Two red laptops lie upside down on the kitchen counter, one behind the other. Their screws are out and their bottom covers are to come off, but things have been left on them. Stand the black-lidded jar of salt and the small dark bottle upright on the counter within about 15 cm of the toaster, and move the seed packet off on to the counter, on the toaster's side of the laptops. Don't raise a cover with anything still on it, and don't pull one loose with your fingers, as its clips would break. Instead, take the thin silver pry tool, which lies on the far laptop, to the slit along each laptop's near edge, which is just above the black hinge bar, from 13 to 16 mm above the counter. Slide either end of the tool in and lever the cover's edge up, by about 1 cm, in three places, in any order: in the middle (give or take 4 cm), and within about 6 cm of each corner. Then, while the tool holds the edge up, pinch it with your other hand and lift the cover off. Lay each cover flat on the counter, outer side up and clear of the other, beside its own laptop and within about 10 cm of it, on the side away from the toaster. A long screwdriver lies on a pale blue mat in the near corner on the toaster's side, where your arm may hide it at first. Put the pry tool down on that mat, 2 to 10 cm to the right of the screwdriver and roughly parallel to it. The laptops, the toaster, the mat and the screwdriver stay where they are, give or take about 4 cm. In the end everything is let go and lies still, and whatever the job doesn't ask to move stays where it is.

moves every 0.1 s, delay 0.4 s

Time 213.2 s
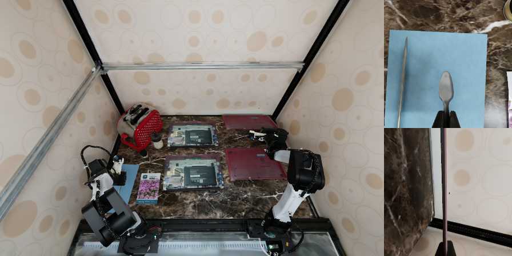C551 R612696408496530595499405530003 L403715335500589545600500499005

R499526494495498500514 L504517495
R500526492492499500509 L504517495
R500527490487499499511 L504516495
R499533488482499499500 L504516495
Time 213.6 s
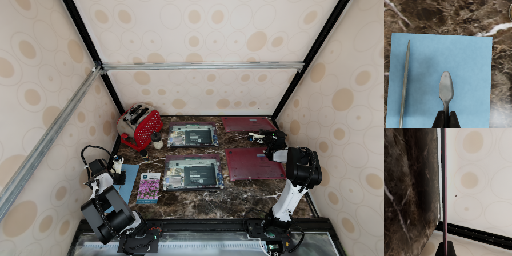C551 R612702409495531595500405531003 L402717336500589546600501499005

R500538487478500499507 L504515495
R500537487477500499505 L504514495
R500531488481501499500 L504512494
R501531487482501499500 L505511494
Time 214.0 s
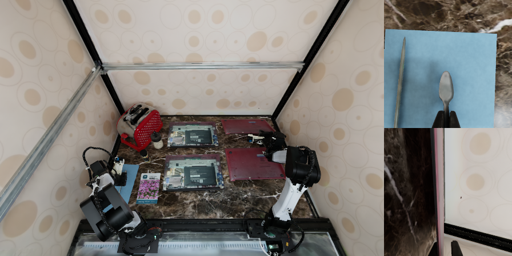C551 R612706409493534594499406534014 L402720336500589546600501499005

R501530487482501499500 L505510494
R502529488483501499500 L505511493
R501527488484501499500 L505511493
R501529487483501499500 L506511493
